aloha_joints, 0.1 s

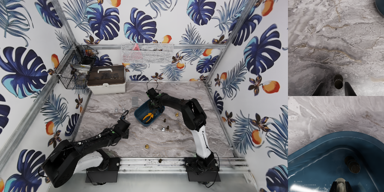R joints 37 126 94 -34 10 21, 425 -20 46, 41 10 -91, 24 -97 0, 11. L joints -38 64 20 -18 -17 -27, 214 201 35, 53 -5 -85, -10 -99 -1, 28. Camera -140 47 875, 63 1 -78, 0 -100 -1
[-0.670, 1.109, 0.342, -0.306, -0.298, -0.477, 0.30, 0.654, 2.197, 1.644, -0.601, 0.174, 0.365, 0.11]

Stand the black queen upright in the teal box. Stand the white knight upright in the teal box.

[-0.674, 1.156, 0.303, -0.186, -0.298, -0.470, 0.30, 0.653, 2.220, 1.598, -0.520, 0.174, 0.368, 0.00]
